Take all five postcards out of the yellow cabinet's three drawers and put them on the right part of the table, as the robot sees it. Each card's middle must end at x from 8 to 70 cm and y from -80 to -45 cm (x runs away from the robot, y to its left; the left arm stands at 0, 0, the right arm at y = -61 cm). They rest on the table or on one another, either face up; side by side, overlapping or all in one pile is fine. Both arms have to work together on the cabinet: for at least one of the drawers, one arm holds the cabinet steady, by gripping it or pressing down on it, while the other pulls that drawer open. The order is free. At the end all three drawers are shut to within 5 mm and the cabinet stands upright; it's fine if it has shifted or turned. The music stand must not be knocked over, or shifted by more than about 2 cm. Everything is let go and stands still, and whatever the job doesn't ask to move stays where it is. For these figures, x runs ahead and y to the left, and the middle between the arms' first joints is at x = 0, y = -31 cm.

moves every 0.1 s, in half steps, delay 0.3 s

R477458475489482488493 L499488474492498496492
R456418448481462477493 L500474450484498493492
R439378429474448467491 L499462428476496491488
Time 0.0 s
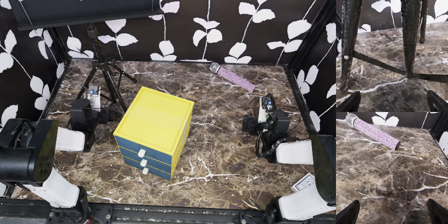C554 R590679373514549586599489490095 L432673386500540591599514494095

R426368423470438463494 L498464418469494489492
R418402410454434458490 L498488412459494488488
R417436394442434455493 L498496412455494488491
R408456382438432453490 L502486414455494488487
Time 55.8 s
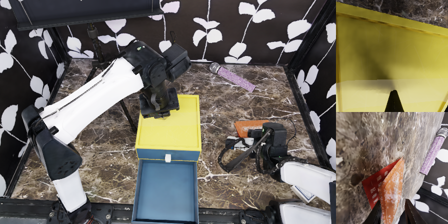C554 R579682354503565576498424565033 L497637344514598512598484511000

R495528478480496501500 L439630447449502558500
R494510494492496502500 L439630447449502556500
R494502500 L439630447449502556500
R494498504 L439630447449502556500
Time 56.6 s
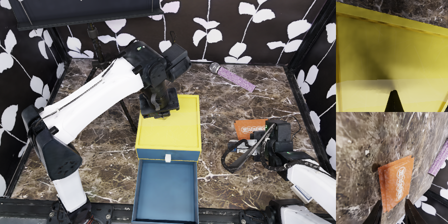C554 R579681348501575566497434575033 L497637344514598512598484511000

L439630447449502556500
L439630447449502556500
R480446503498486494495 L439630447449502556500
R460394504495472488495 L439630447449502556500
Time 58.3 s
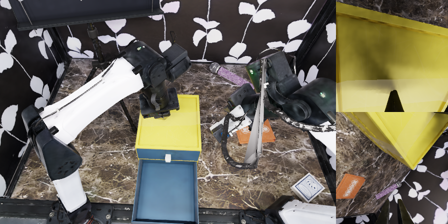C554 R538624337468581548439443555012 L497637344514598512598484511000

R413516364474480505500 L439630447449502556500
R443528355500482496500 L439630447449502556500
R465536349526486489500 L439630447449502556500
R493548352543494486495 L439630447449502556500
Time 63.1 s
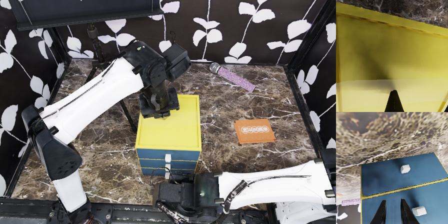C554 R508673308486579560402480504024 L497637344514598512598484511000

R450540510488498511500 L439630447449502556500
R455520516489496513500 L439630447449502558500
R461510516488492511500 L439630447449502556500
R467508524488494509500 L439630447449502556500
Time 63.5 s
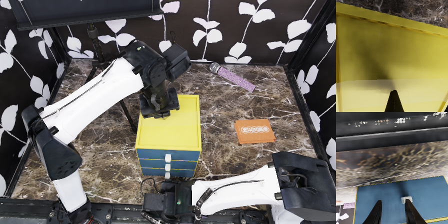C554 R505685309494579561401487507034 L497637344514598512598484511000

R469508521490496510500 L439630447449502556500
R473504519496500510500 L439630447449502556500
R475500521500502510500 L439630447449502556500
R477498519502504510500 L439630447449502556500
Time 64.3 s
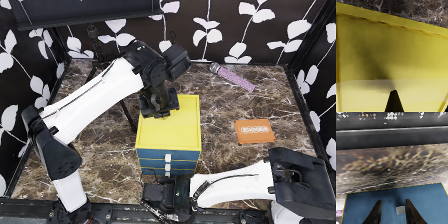C554 R502687310491583555401488502034 L497637344514598513598484511000

R476498503503506512512 L439630447449502556500
R475498485503506512512 L439630447449502556500
R473498487503506512506 L439630447449502556500
R475506479494500508500 L439630447449502556500
R475510483490498506500 L439630447449502556500
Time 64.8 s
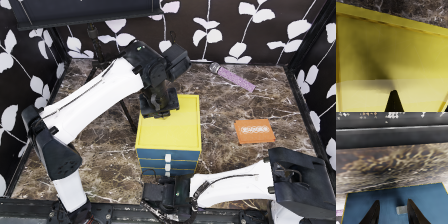C554 R502687311491582557401487504042 L497637344514598513598484511000

R475512487488496507500 L439630447449502556500
R474512491486494507494 L439630447449502556500
R474514495486494507494 L439630447449502556500
R475514489486492505495 L439630447449502556500
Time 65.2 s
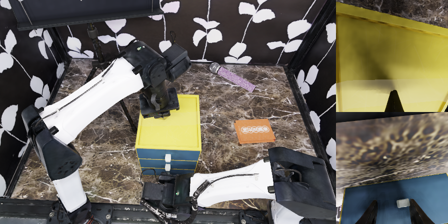C554 R503685314492579561401485507046 L497637344514598513598484511000

R477514485486494505500 L439630447449502558500
R479514485486494505500 L439630447449502556500
R479514485486496505500 L439630447449502556500
R479514485486496505500 L439630447449502556500
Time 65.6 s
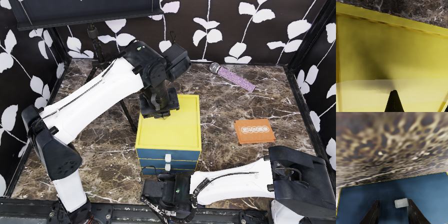C554 R502685315491579561401484506039 L497637344514598513598484511000

R479514485486496507500 L439630447449502556500
R479514485486496507500 L439630447449502556500
R481512487488496505500 L439630447449502556500
R483510487490498504500 L439630447449502556500
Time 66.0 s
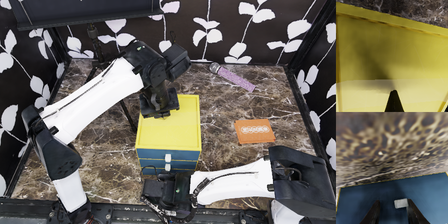C554 R502685315491579561401485506039 L497637344514598513598484511000

R485506489494498502500 L439630447449502556500
R487502489496498502500 L439630447449502556500
R491500488 L439630447449502556500
R498502490 L439630447449502556500
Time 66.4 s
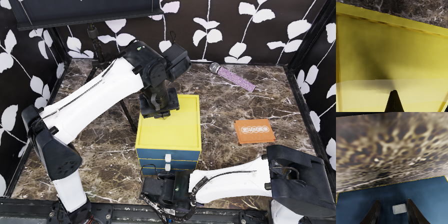C554 R501687315490581558402484506039 L497637344514598513598484511000

R502502494 L439630447449502556500
R502502496 L439630447449502556500
R502500496 L439630447449502556500
R502500496 L439630447449502556500
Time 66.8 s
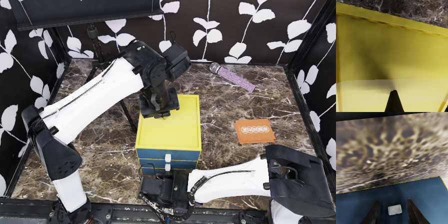C554 R499687314489582557402482506039 L497637344514598513598484511000

L439630447449502556500
L439630447449502556500
L439630447449502556500
L439630447449502556500
L439630447449502556500
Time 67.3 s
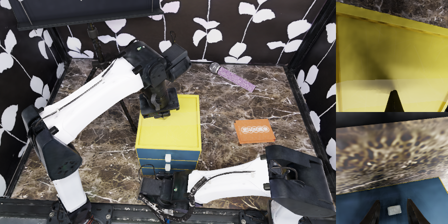C554 R499687314489582557402482506039 L497637344514598513598484511000

L439630447449502556500
L439630447449502556500
R500500500500500502494 L439630447449502556500
R500500500500500500494 L439630447449502556500
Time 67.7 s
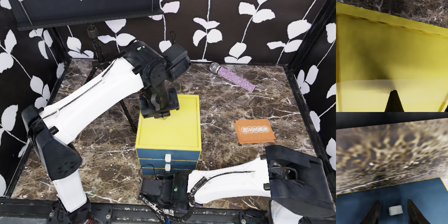C554 R500687314489582556402483506039 L497637344514598513598484511000

R500500500500500500488 L439630447449502556500
R500500500500500500488 L439630447449502556500
R499500486500500502488 L439630447449502556500
R499500472500500500488 L439630447449502556500
R502502450500500500489 L439630447449502556500
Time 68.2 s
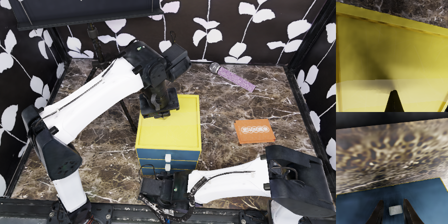C554 R500687314489582556402483506029 L497637344514598513598484511000

R503502436500500498490 L439630447449502556500
R502502420500500498494 L439630447449502556500
R502502410500502500494 L439630447449502556500
R500500406500502500494 L439630447449502556500
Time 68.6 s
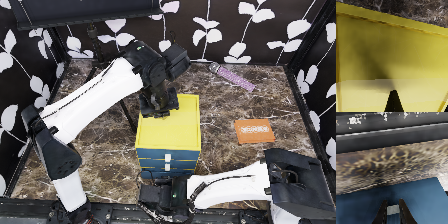C554 R499687309488582556402481506018 L497637344514598513598484511000

R499500404500502500504 L439630447449502556500
R499500404 L439630447449502556500
R499500404 L439630447449502556500
R500500410 L439630447449502556500
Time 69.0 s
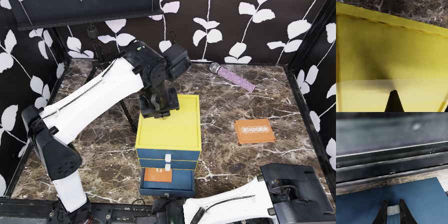C554 R498687294487582556402481505018 L497637344514598513598484511000

R500500416 L439630447449502556500
R499500430 L439630447449502556500
R499500440 L439630447449502556500
R500500464 L439630447449502556500
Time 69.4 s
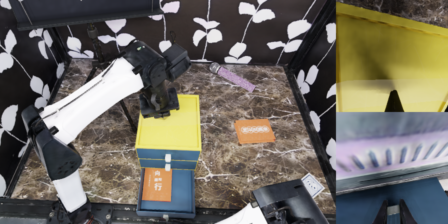C554 R497687280487582556402481505018 L497637344514598513598484511000

R499500484 L439630447449502556500
R499502488500500502527 L439630447449502556500
R497502488498500502527 L439630447449502556500
R499496486498500502518 L439630447449502558500
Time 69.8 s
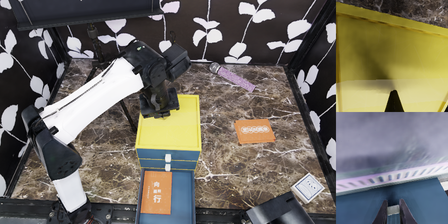C554 R497687270488581558402481505018 L497637344514598512598484511000

R501492488 L439630447449502556500
R512448489494500500506 L439630447449502556500
R526406489488498499505 L439630447449502556500
R529392511470492495506 L439630447449502558500
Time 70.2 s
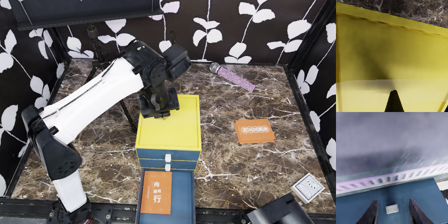C554 R496686268486581557402479505045 L497637344514598512598484511000

R527388529450486496500 L439630447449502556500
R520420551434478493500 L439630447449502556500
R517454563423470490500 L439630447449502556500
R515496567427462485507 L439630447449502556500
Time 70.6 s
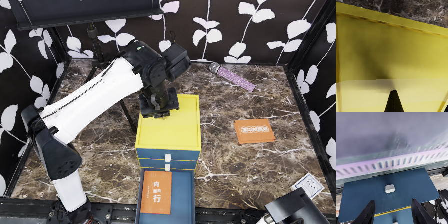C554 R497678266485584552402479506051 L497637344514598512598484511000

R509516566431456489507 L439630447449502556500
R501526566438454495508 L439630447449502558500
R495528568442456499500 L439630447449502556500
R494524536458462500500 L439630447449502556500
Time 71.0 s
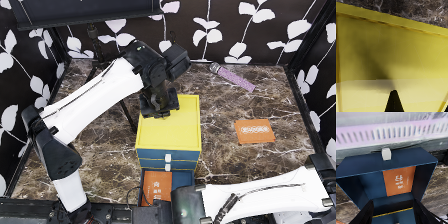C554 R499666280485596522402482511056 L497637344514598512598484511000

R490510502472470503500 L439630447449502558500
R495494476484476507500 L439630447449502558500
R497490474488482507500 L439630447449502556500
R501492482492488504500 L439630447449502556500
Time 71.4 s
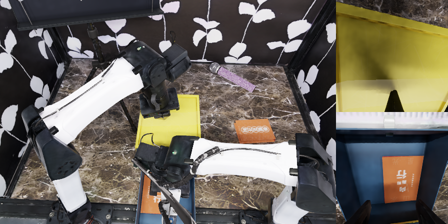C554 R499671296488599493401489504064 L497637344514598512598484511000

R501492486494492502500 L439630447449502558500
R502492490496496502500 L439630447449502556500
R502492494 L439630447449502556500
R502494498 L439630447449502558500
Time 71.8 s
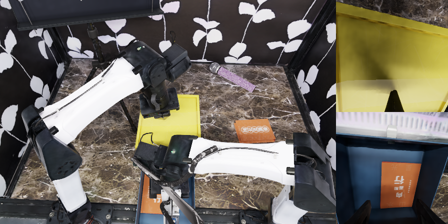C554 R498671294487598487401487497064 L497637344514598512598484511000

R502494500 L439630447449502556500
R502494502 L439630447449502556500
R502494502 L439630447449502558500
R502496502 L439630447449502556500
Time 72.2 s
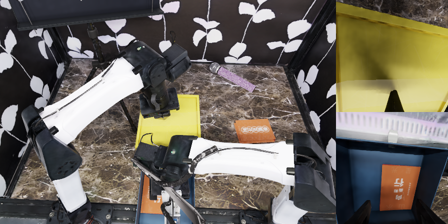C554 R498671293487598485401486496064 L497637344514598512598484511000

L439630447449502556500
L439630447449502556500
L439630447449502556500
L439630447449502556500
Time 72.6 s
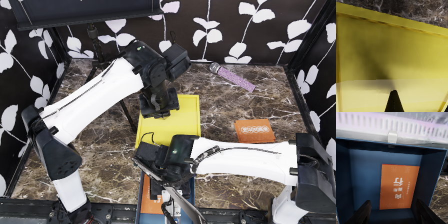C554 R498670293486598485401485496064 L497637344514598512598484511000

R497540484500498500500 L439630447449502556500
R494578468500496502500 L439630447449502558500
R495602470 L439630447449502556500
R489602484500500500500 L439630447449502556500
R478580503 L439630447449502556500
R478570505 L439630447449502556500
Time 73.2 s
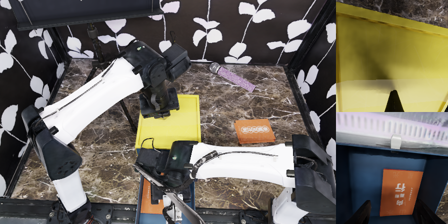C554 R499674291487598485401486494064 L497637344514598512598484511000

R486554505 L439630447449502556500
R494542502 L439630447449502556500
R496538502 L439630447449502556500
R500538502 L439630447449502556500
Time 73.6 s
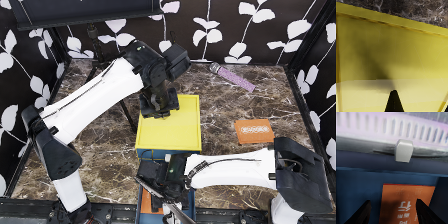C554 R498686288487598485401485492064 L497637344514598512598484511000

R504536502 L439630447449502556500
R506532500500502494500 L439630447449502556500
R506528500500502494500 L439630447449502556500
R506528500500502494500 L439630447449502556500
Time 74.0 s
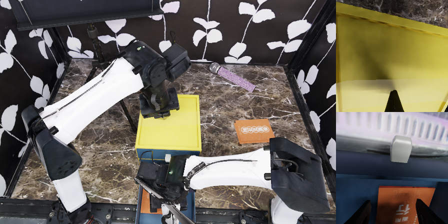C554 R497688289485598485402483492064 L497637344514598512598484511000

R508528502500502494500 L439630447449502556500
R508528502500504494500 L439630447449502556500
R508524502500502494500 L439630447449502556500
R504514502 L439630447449502556500
R500506502 L439630447449502556500
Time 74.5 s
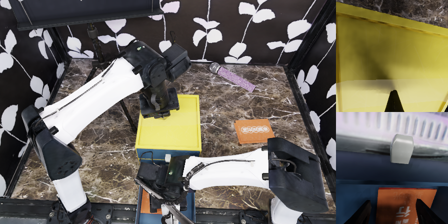C554 R497689289485598485402484492064 L497637344514598512598484511000

R502506500 L439630447449502556500
R502506500 L439630447449502556500
R492506502 L439630447449502556500
R482504503 L439630447449502556500
R474504503 L439630447449502556500
R466502504 L439630447449502556500
R460498504 L439630447449502556500
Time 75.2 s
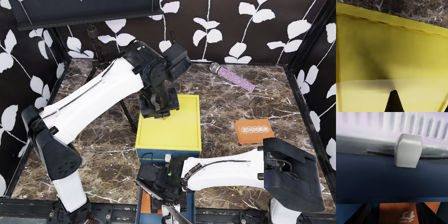C554 R497691289486598485401485493064 L497637344514598512598484511000

R456496504502498508500 L439630447449502556500
R454492502503498512500 L439630447449502556500
R452490502503498512500 L439630447449502556500
R456490502503498514500 L439630447449502556500
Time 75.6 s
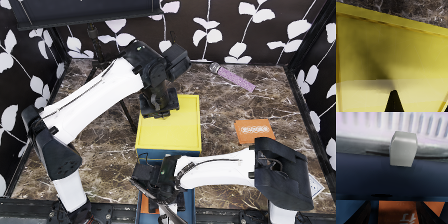C554 R497691289492598484400492495064 L497637344514598512598484511000

R462490502503496512500 L439630447449502556500
R468490502503496512500 L439630447449502556500
R470490501503496512500 L439630447449502556500
R470490501503496512500 L439630447449502556500
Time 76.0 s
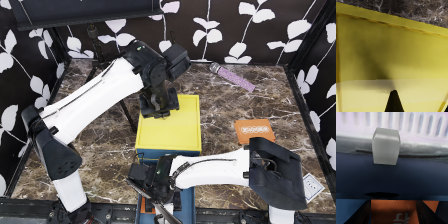C554 R494691289492598484400492495064 L497637344514598512598484511000

R470490501503496512500 L439630447449502556500
R474492501502498510500 L439630447449502556500
R480492501502498508500 L439630447449502556500
R480492501502498508500 L439630447449502556500
R480492501502498508500 L439630447449502556500
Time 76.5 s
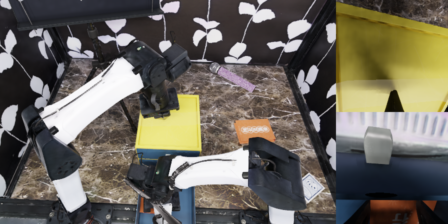C554 R493691289491598484401490495064 L497637344514598512598484511000

R480492501500498508500 L439630447449502556500
R480492501500498510500 L439630447449502556500
R480492501500498510500 L439630447449502556500
R480488501501498512500 L439630447449502556500
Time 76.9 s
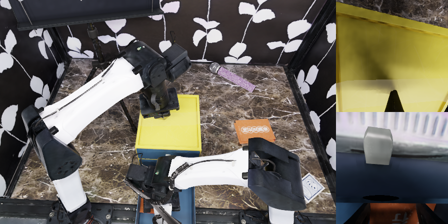C554 R493691289492598485401491495064 L497637344514598512598484511000

R480484503503496512500 L439630447449502556500
R482476503505494518500 L439630447449502556500
R484470503509490524500 L439630447449502556500
R486462503513488529494 L439630447449502556500
R486456503518486535494 L439630447449502556500
R486448501520486541490 L439630447449502556500
R484446501522486543493 L439630447449502556500
R482446503522490545491 L439630447449502556500
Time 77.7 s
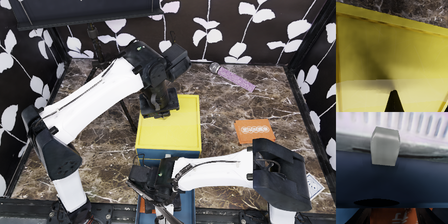C554 R494691289488598487401487491061 L497637344514598512598484511000

R480448503520494545494 L439630447449502556500
R480452505520500547492 L439630447449502556500
R478452507520504547495 L439630447449502556500
R478452509520508547492 L439630447449502556500
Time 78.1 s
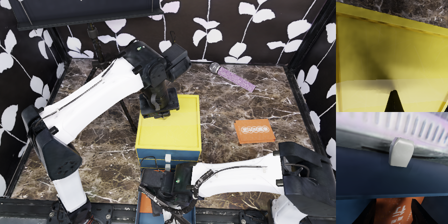C554 R495687288475597496405474483050 L497637344514598512598484511000

R480452511518512547494 L439630447449502556500
R481456513520518545493 L439630447449502556500
R481456513522522541500 L439630447449502556500
R480460511524526539494 L439630447449502556500
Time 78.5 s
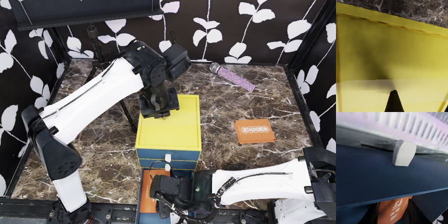C554 R496684288460591504410461479040 L497637344514598512598484511000

R480460511524526539500 L439630447449502556500
R480460507518526539494 L439630447449502556500
R480460505510526542500 L439630447449502556500
R480460503496526542495 L439630447449502556500
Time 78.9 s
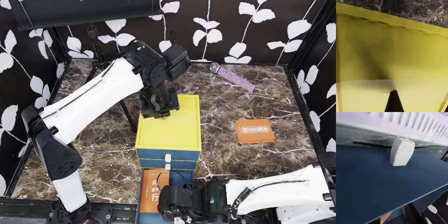C554 R496682288450584518414453479033 L497637344514598512598484511000

R478460501486526545500 L439630447449502556500
R476460501478526545495 L439630447449502556500
R474460497476524545500 L439630447449502556500
R468462492474514545494 L439630447449502556500
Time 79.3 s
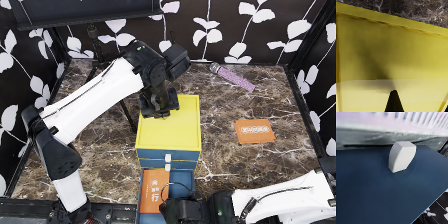C554 R497682288444578529417446484027 L497637344514598512598484511000

R465462488472506543500 L439630447449502556500
R484490493473494529495 L439630447449502556500
R490508492475484519500 L439630447449502556500
R494512498479484513492 L439630447449502556500
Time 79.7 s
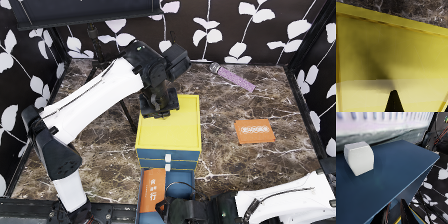C554 R492679288432569527428431496020 L497637344514598512598484511000

R500516500482486509493 L439630447449502556500
R510516502488490505493 L439630447449502556500
R518514503492494502494 L439630447449502556500
R516510503496498500495 L439630447449502556500
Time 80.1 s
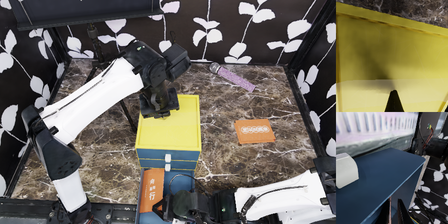C554 R489680287425565515435424501011 L497637344514598512598484511000

R516508501 L439630447449502556500
R514500491490498498500 L439630447449502556500
R515492481484498499500 L439630447449502556500
R513490469482498499504 L439630447449502556500
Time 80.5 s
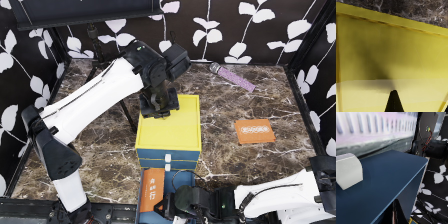C554 R490681287424564511436423502004 L497637344514598512598484511000

R512486461482498499500 L439630447449502556500
R510488451486498499500 L439630447449502556500
R510492449488498499500 L439630447449502556500
R508490466490500496500 L439630447449502556500
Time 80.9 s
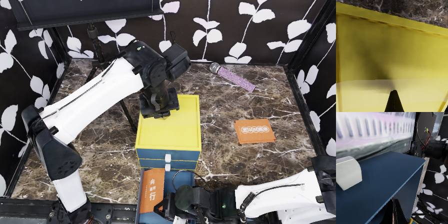C554 R490680286424564510436423505004 L497637344514598512598484511000

R507488484492502494500 L439630447449502556500
R503478488493500474500 L439630447449502556500
R499468488494500456500 L439630447449502556500
R500444490498500452500 L439630447449502556500
